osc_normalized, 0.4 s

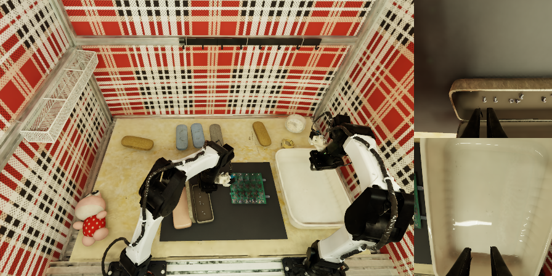R 314 -361 174, 16 2 -99, 9 -100 0, 20. L 293 75 45, -5 21 -98, -99 -14 2, 9. Camera -128 80 895, 64 -3 -77, -2 -100 1

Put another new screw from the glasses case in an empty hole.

[0.000, 0.000, 0.000, 0.000, 0.000, 0.000, 0.57, -0.010, 0.019, -0.049, 0.004, 0.001, 0.002, 0.81]
